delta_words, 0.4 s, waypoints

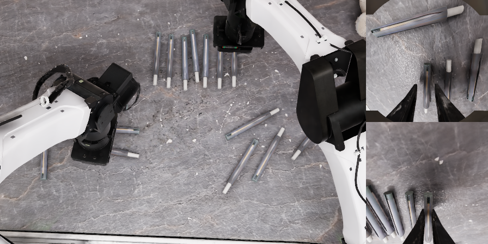R 116 816 459, 2 100 8, 100 -1 -4, 13. L -173 809 231, -16 99 1, 15 1 99, 36. Camera 838, 0 94 33, 100 0 0

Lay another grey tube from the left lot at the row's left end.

R down 10 tipaway 0 close 13 L left 2 down 15 away 2 cw 2 tipright 1 open 1
